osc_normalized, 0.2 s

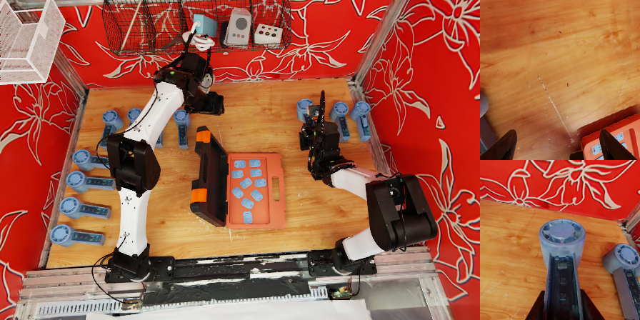R 425 -244 123, 91 1 -41, 8 -98 16, 30. L 487 87 141, 30 -32 -90, -28 -93 24, 80. Camera -103 5 888, 47 -1 -88, -3 -100 0

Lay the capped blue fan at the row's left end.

[0.058, -0.114, -0.032, 0.091, -0.081, -0.021, 1.00, 0.032, 0.174, -0.012, 0.090, -0.014, 0.022, -0.69]
